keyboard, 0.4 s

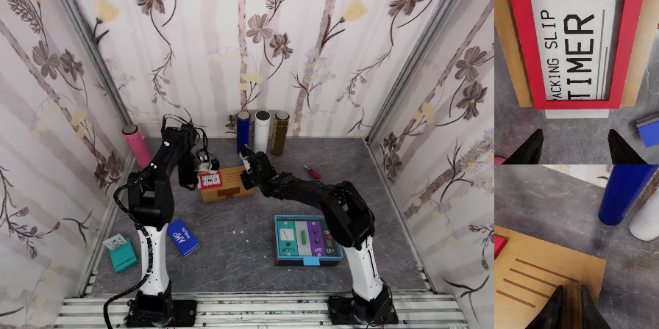R 8 794 588, -39 64 66, 86 0 51, 19. L -205 791 548, 2 100 0, 20 -1 -98, 66. Camera 882, 1 78 62, 100 -1 0

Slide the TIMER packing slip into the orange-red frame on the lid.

R> f1 L> a2 r1 s1 x40
